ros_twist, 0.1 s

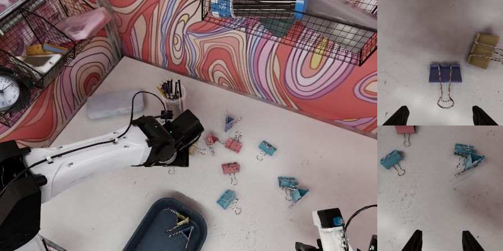R 288 -232 138, 48 30 -83, 52 -85 0, 43. L 377 164 80, 29 15 -94, 41 -91 -2, 67. Camera 135 -10 722, 48 21 -85, 40 -92 0

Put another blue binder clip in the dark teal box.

right_twist: {linear: {x: 0.000, y: -0.003, z: 0.002}, angular: {x: 0.00, y: 0.00, z: 0.00}}
right_gripper: {position: 0.043}
left_twist: {linear: {x: 0.000, y: 0.000, z: 0.000}, angular: {x: 0.00, y: 0.00, z: 0.00}}
left_gripper: {position: 0.066}
